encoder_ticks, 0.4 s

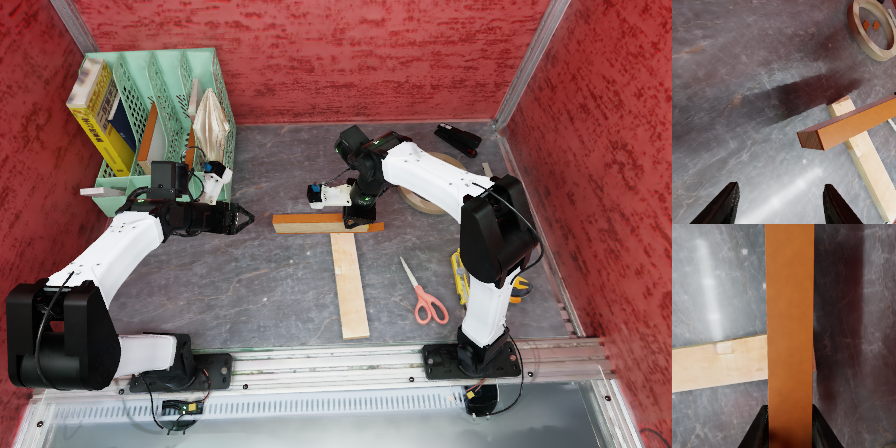R joints 34 107 88 -61 -12 -50, 303 -60 124, 3 25 -97, 100 -8 1, 22. L joints -4 74 47 -29 33 1, 303 188 146, 42 -57 -71, -39 -81 43, 55. Camera -164 -1 848, 53 -3 -85, -4 -100 1
2440,3263,3047,1352,1912,1479,22,2001,2888,2580,1718,2423,2060,55

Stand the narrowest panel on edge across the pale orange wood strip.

2434,3287,3028,1366,1918,1427,0,2022,2919,2614,1642,2442,2187,54
